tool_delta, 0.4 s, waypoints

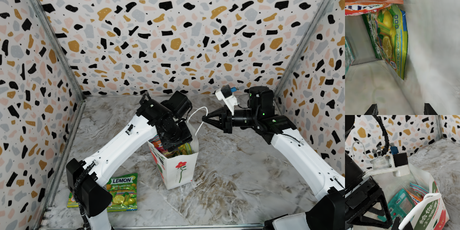R 117 557 441, -95 25 19, 28 39 88, 5. L 38 642 388, 36 92 14, 87 -39 31, 45. Camera 883, 0 77 63, 100 0 0

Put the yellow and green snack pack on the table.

R500502500499500500497 L501480597500500499516
